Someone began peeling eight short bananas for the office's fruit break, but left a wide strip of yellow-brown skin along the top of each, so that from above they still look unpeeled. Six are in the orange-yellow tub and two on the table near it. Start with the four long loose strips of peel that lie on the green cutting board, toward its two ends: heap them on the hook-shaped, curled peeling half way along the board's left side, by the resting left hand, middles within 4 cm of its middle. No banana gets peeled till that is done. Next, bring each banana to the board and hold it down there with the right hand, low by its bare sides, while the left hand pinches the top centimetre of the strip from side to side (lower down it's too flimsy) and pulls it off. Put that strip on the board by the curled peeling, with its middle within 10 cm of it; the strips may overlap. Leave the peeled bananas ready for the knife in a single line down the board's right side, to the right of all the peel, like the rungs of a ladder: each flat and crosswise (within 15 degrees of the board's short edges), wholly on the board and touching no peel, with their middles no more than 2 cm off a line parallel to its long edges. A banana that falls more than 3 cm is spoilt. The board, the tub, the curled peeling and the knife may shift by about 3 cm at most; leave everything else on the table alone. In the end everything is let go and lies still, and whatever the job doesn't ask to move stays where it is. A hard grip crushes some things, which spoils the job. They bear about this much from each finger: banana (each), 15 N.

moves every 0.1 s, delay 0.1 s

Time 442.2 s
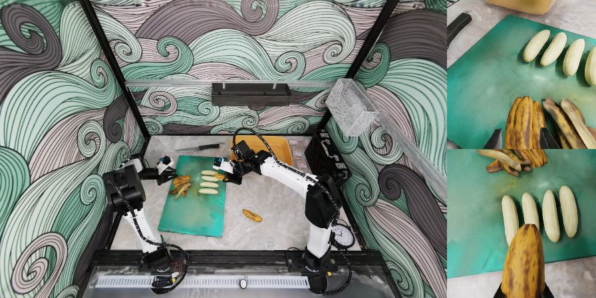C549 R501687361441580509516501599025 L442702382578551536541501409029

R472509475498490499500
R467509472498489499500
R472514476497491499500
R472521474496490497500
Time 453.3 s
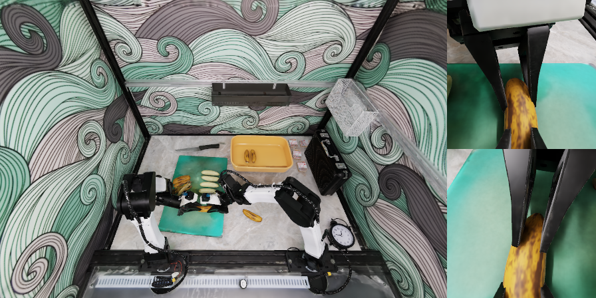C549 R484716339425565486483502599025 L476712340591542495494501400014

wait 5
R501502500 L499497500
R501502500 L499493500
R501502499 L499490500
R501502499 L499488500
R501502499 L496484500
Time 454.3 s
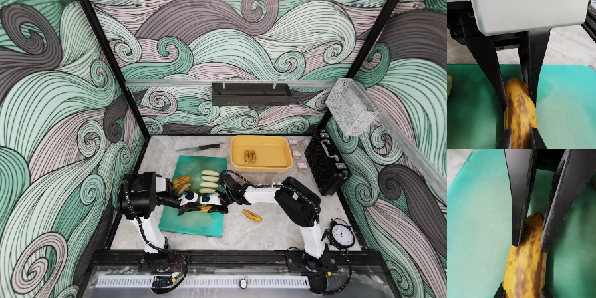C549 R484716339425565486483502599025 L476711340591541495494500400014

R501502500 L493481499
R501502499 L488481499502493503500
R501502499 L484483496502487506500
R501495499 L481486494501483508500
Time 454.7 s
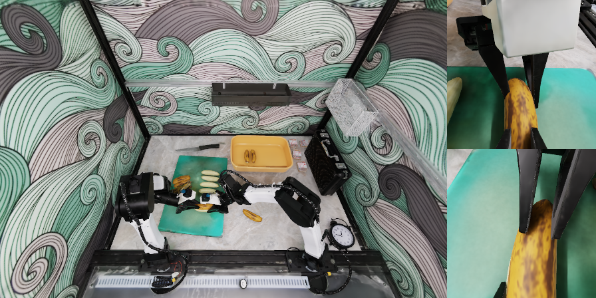C549 R484716339425565486483502599025 L473706340591542500500501400014

R501488500 L479492497500481510500
R501481500 L479496504498483510500
R501473499 L479497508498485509500
R501469494 L477495520498488507500
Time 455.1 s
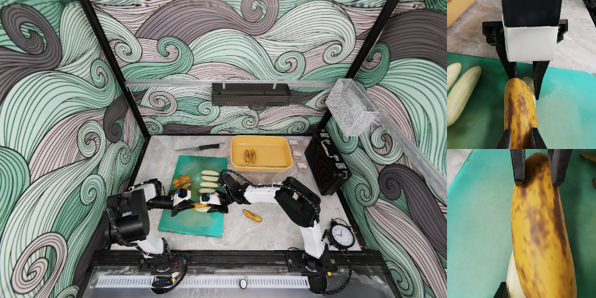C549 R484716339426566486484503599025 L468702341587547516518502402014

R500465490501502501500 L475493528499490505500
R498463491502502503500 L478492529500493505500
R495463479502503505500 L478496530499495503500
R491463467503504507500 L478500528498495503500
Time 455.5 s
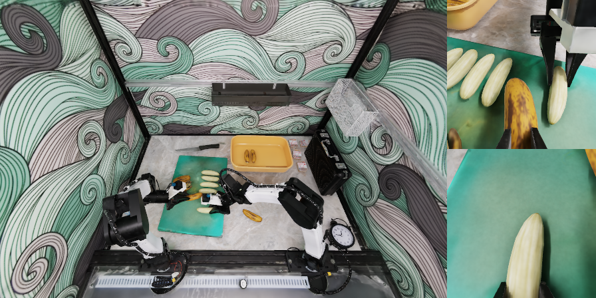C549 R488716336431571487487506599025 L461699350584549524526503404014

R489463462504505509500 L477502529497495502500
R485463465504506510500 L475501531499495503500
R483463473505507512500 L475501533499494503500
R483463481505508513500 L477502531499494503500
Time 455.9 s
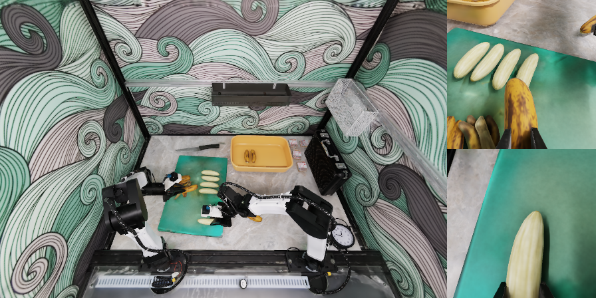C549 R489716322433574489491506599025 L454699361582549528532502405014

R483466489504506513500 L476503532498494502500
R483469496504504513500 L475503535499494503500
R483470501503502512500 L475503533499494503500
R484475501503501512500 L478509528499495502500
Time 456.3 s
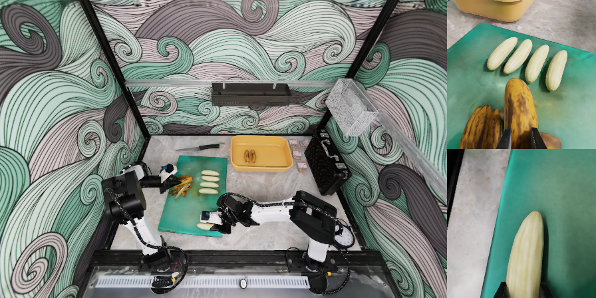C549 R489716318432573494496505600025 L447699372581549533537501407014

R485479501503500511500 L482515522499495502500
R485480500503500511500 L486515516500496503500
R486483500503499510500 L490516510501498503500
R487486500503499509500 L492515509502499504500
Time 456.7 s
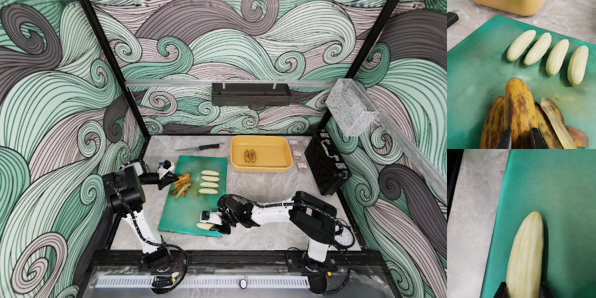C549 R488716318430571495497504600025 L444703376580549534540498408014

R487488500502499508500 L493517508502499504500
R488489500502499508500 L493515507502499504500
R490491499502499507500 L494513505503499504500
R491492499501499506500 L495513503502499504500
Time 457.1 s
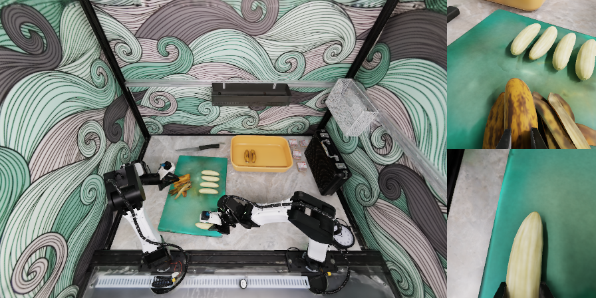C549 R487716319428569496496503600025 L443707378580549534540499408014

R492494498501499505500 L495514502501499503500
R493495498501499504500 L496515500
R494497498500499504500 L496516499
R495497497500499503500 L496513499
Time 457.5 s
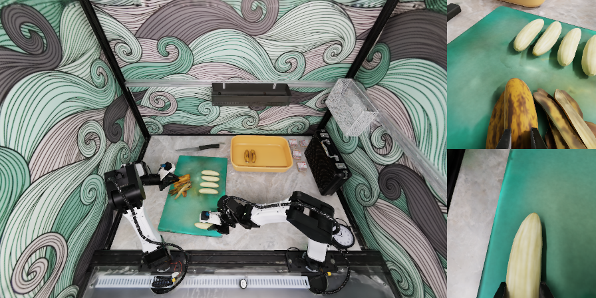C549 R486717319426567496496502600025 L443710378580549535540500408014

R496497497500499503500 L496510499501499503500
R497497496 L497507499501499503500
R497497496 L497506499
R497497496 L497505499
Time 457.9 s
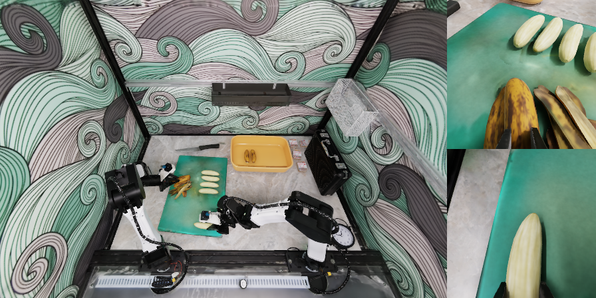C549 R485717319426567496496501600025 L443711378580549535540500409014

R497497496 L497505499
R497497496 L497504499
R497497496 L497502500
R498497496 L498500501
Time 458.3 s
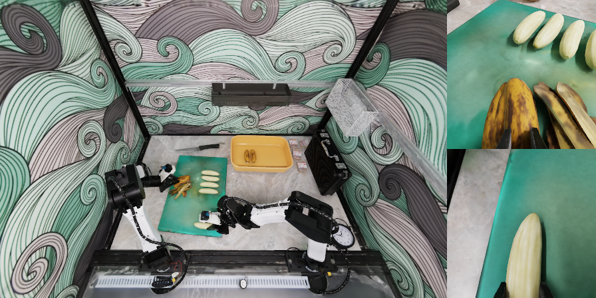C549 R485717319425567496496501600025 L442712378579550536541500409014

R498497496
R498497496
R498497496
R498497496
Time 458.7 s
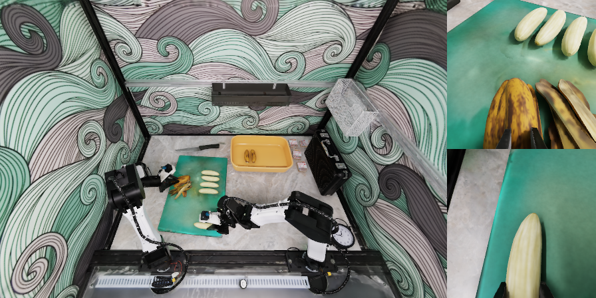C549 R485717319425566496496501600025 L442713378578551536541501409014

R498497497
R498497497
R498497497
R498497497
R499497498
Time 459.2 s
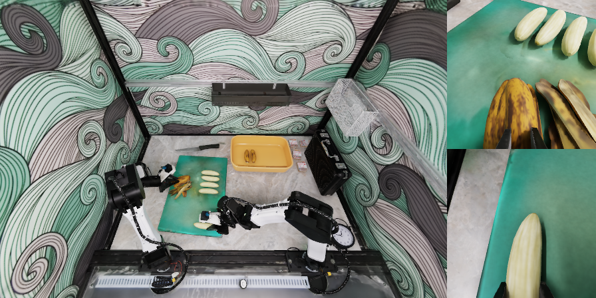C549 R485717319425566497496501600025 L442713378578551536541501409014

R499497498
R499498499
R499498499
R500498499
R500498500
R500498500
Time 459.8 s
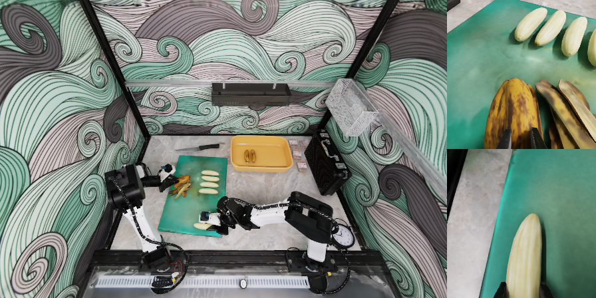C549 R485717318425566496496501600025 L442712378578551536541501409014

R500498500
R500498500
R500498500
R500498500
R500498501
R500498501
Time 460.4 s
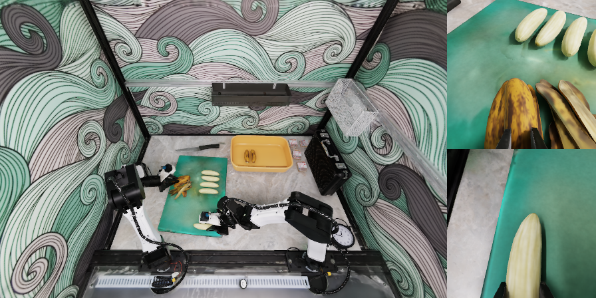C549 R485717318425566495495502600025 L442712378578551536541501409014

R499498501
R499498501500500500514 L500500499500500500517
R499498501500500500508 L500500499500500500517
R499497502 L500500500500501500510
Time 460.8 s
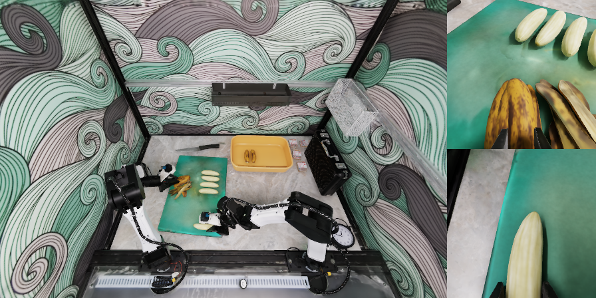C549 R486717317426567494495503600036 L442712378578551536541501409030

R497495504
R496494504502501503500
R496494504502501503500
R496495503502501502500
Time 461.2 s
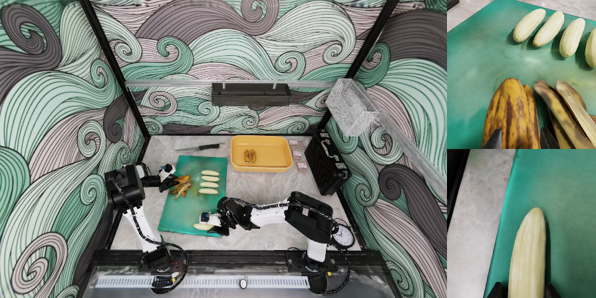C549 R486718317426567494495503600033 L442712378578551535541500409030

R496486504502501502500 L499494502
R497477503 L499487502
R497466503 L499479501
R496457504 L500472500
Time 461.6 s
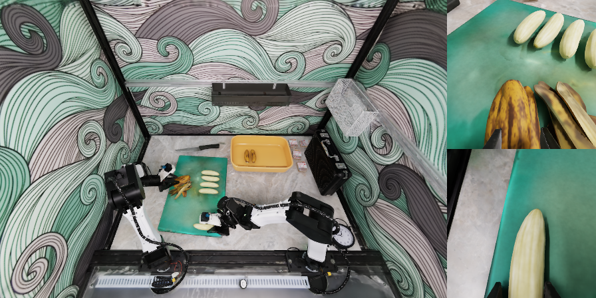C549 R486715317426567494495503600033 L442710378579551535541500409030

R497451504501501502507 L500472500
R499452503501501500507 L500476499
R502455501 L501483499
R508459508499503497500 L501490498
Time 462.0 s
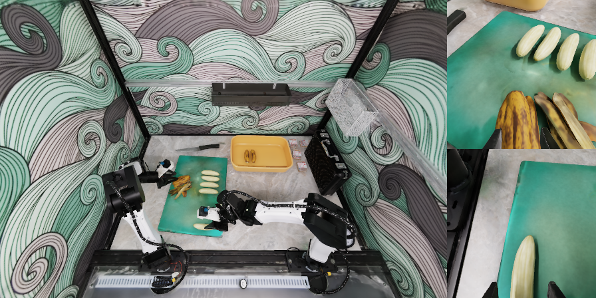C549 R483699318423564495495501600040 L442703378578551536541501409030

R515463516497507496500 L501493499
R517472518497507496500 L500495500
R521482525496511496500 L500495501
R524490529495513496500 L499495501
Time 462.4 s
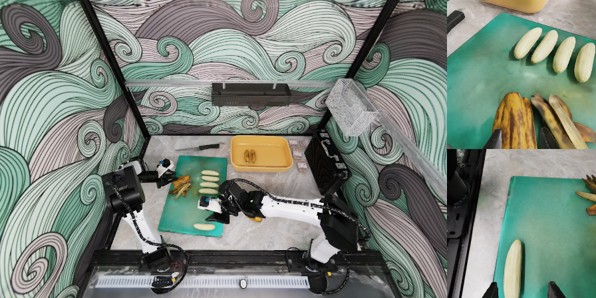C549 R487689324424565499501502600040 L442702378579551535541500409030

R526494534495516497500 L499496501
R526493537495517498500 L499496501
R526493538496518498500 L500497501
R527495539496518498500
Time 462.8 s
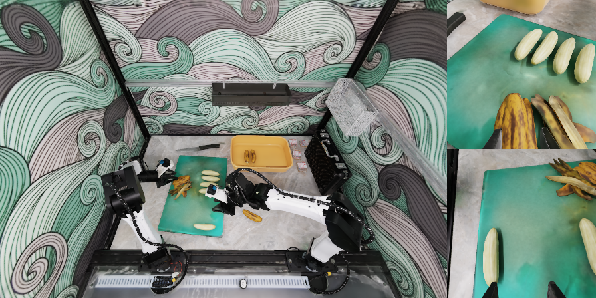C549 R494689335426567508518508598040 L442701378578551535541501409030

R519496527497513498500
R519494528497513499500
R520493531497514499500
R523492538497517499500
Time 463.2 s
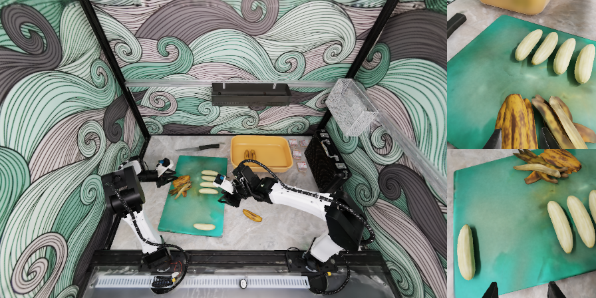C549 R501690344429569515531512594040 L442701378578551535541501409030

R518491531499514499500
R517493530498513499500
R519496532497514498500
R523497538496516498500
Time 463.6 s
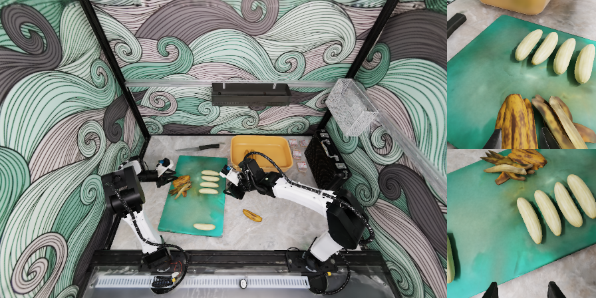C549 R507688354432570523544514589040 L442701378578551535541501409030

R518499532497514498500
R519504530496514497500
R521506532495515496500
R524505538495516496500
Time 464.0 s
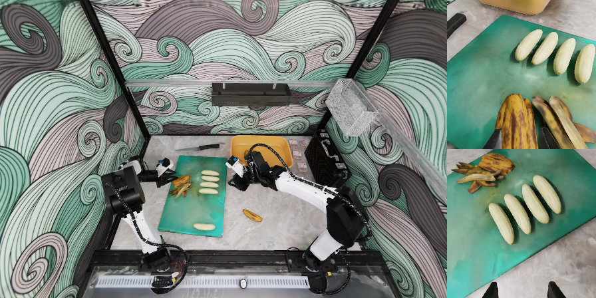C549 R513687363436571530556516581040 L442701378578551535541501409030

R520503532496514497500
R520504531496514497500
R521505531495514496500
R524504538495516496500
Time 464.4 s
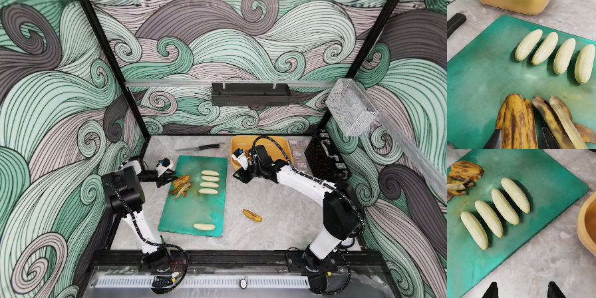C549 R519687374441572536567518572040 L442701378578551535541501409030

R520505530496514497500
R522505530495514497500
R522506531494515496500
R525505538494517496500
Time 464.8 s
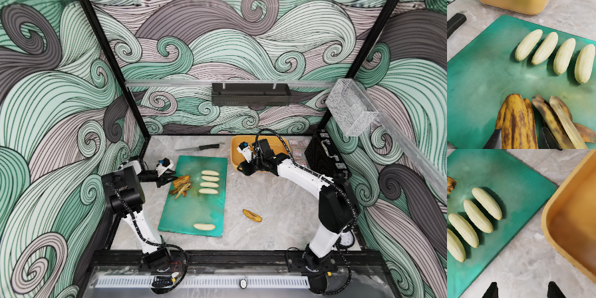C549 R525687384447574541576520562040 L442701378578551535541501409030

R521505529495514497500
R524507528495514496500
R524508530494515496500
R526506537494517496500
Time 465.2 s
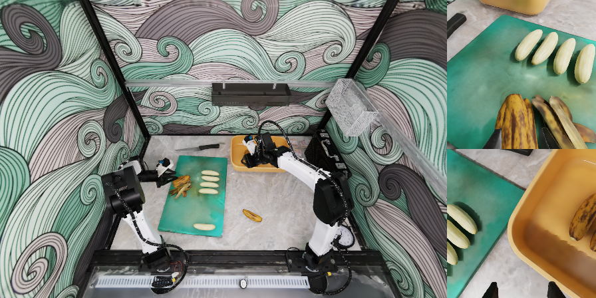C549 R531686394454576545584521550040 L442701378578551535541501409030

R522507528495514497500
R525508527494515496500
R525509528493515496500
R528507537494517496500
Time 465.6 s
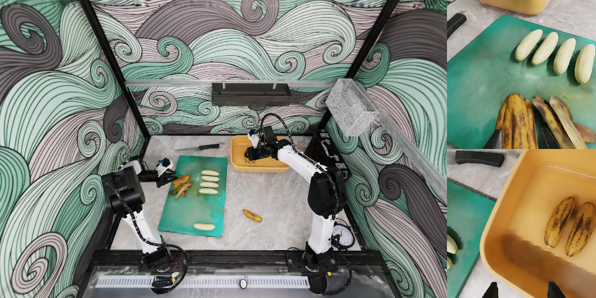C549 R537686404462578549590521537040 L442701378578551535541501409030

R523509526494514496500
R526511525493515496500
R526511526492516496500
R529510534493518496500
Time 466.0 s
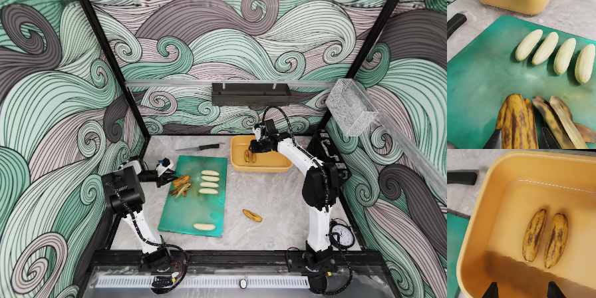C549 R543686415469580551595522523040 L442701378578551535541501409030

R529520533492520495500
R532530530491521495500
R524530517491516495500
R515536505492511496500
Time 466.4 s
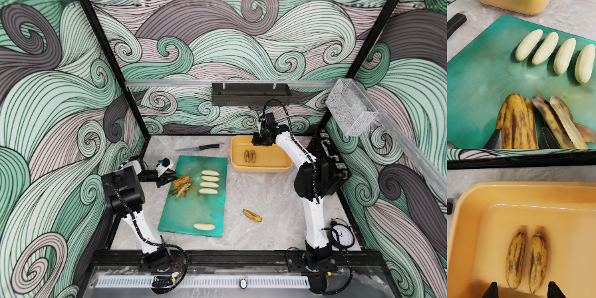C549 R549690427479583552598521506040 L442701378578551535541501409030

R509536498494506496500
R506534498497504497500
R504532500498503497500
R503520503500502498500
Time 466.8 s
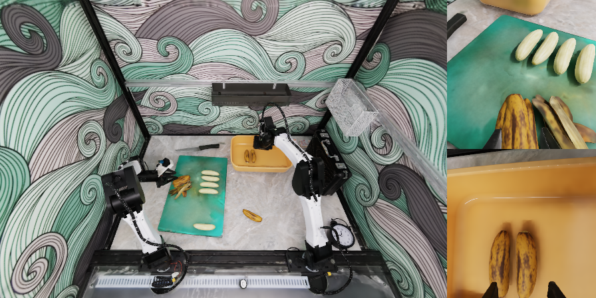C549 R551700425482586547598520501040 L442701378578551535541501409030

R501512505502502498500
R501514504502502498500
R501518501501502497500
R500516500500502497500
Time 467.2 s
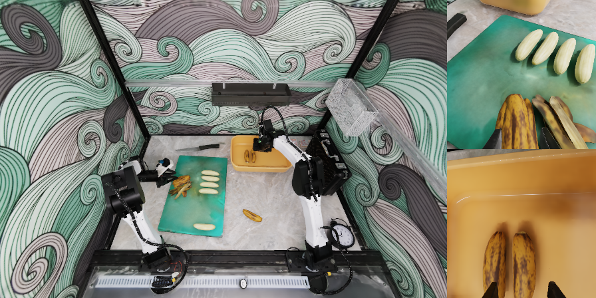C549 R551703425483586548598520500040 L442701378578551535541501409030

R499512501
R498511501
R499514500
R500512499
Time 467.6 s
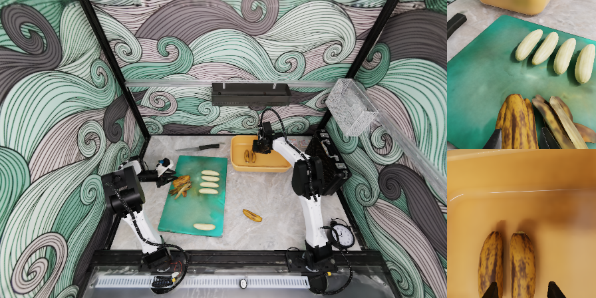C549 R551705425483586549598520500040 L442701378578551535541501409030

R500508501
R500506501
R500506500
R500506500
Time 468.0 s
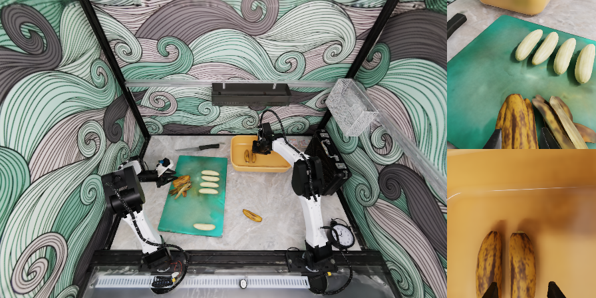C549 R551706425483585549598520500040 L442701378578551535541501409030

R500506500
R501506499
R501506499
R502506500
